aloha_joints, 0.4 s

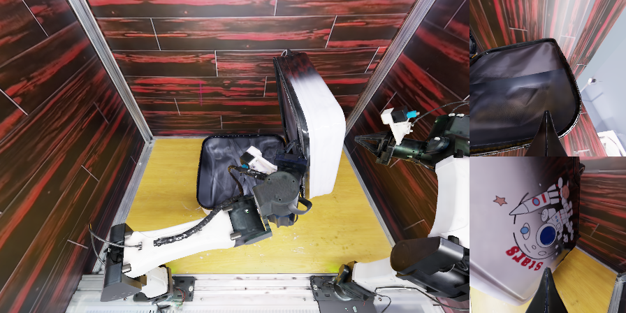R joints -31 87 100 -67 -67 -52, 349 -325 389, 66 68 -32, 72 -70 -2, 0. L joints -74 92 88 17 -54 -86, 262 -87 464, 94 -32 12, -7 14 99, 0. Camera -46 58 797, 63 0 -78, 0 -100 -1
[-1.284, 1.613, 1.535, 0.291, -0.943, -1.503, 0.00, -0.536, 1.524, 1.746, -1.177, -1.172, -0.900, 0.00]

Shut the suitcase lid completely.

[-1.327, 1.842, 1.829, 0.106, -0.874, -1.491, 0.00, -0.536, 1.524, 1.746, -1.177, -1.172, -0.900, 0.00]
